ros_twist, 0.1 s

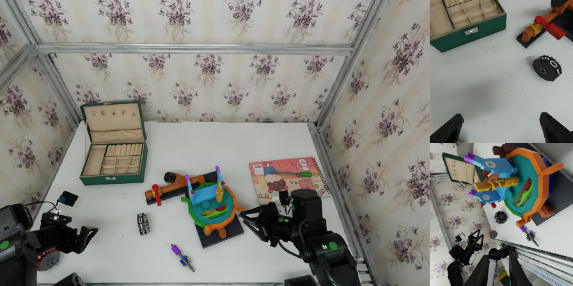R 178 -160 204, 44 74 -52, -37 -38 -85, 22. L 180 316 149, 62 -24 -75, -35 -94 1, 89. Camera -113 -62 867, 65 -1 -76, 0 -100 2

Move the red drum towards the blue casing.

right_twist: {linear: {x: 0.000, y: 0.000, z: 0.000}, angular: {x: 0.00, y: 0.00, z: 0.00}}
right_gripper: {position: 0.022}
left_twist: {linear: {x: -0.011, y: 0.073, z: 0.019}, angular: {x: -0.12, y: 0.19, z: 0.66}}
left_gripper: {position: 0.089}
